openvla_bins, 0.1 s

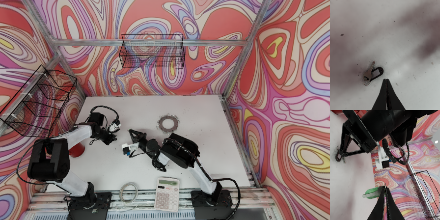R -196 127 851, -74 -59 32, 24 -68 -70, 2. L -323 181 920, 25 39 89, 79 44 -42, 0. Camera 873, 0 -63 -77

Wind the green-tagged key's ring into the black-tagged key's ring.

128 128 128 128 128 128 0 126 132 128 129 129 127 0
